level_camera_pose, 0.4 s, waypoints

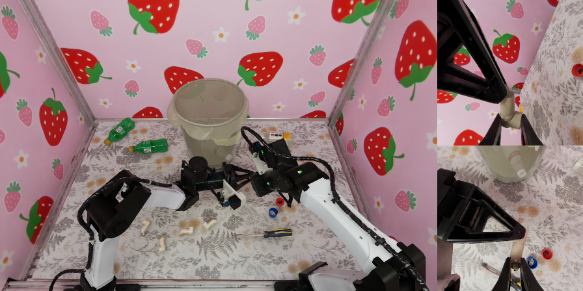R 115 685 430, -27 83 49, 90 3 44, 13. L 92 711 465, 98 6 18, -2 98 -20, 22. Camera 875, -1 76 64, 100 1 0
R529671357473583549590503544013 L523678366598506518498598480022

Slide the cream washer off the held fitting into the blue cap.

R531665354473583549596522516010 L523678366598505518498598480012
